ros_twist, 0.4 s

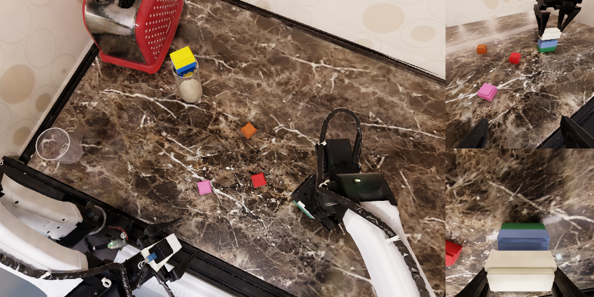R 255 -171 75, 0 0 -100, -34 -94 0, 63. L 64 65 100, 79 -48 -38, -52 -85 -1, 77. Camera 130 -3 771, 23 11 -97, 41 -91 -1

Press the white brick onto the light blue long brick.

right_twist: {linear: {x: 0.007, y: -0.005, z: -0.008}, angular: {x: 0.00, y: 0.01, z: -0.01}}
right_gripper: {position: 0.022}
left_twist: {linear: {x: 0.000, y: 0.000, z: 0.000}, angular: {x: 0.00, y: 0.00, z: 0.00}}
left_gripper: {position: 0.077}
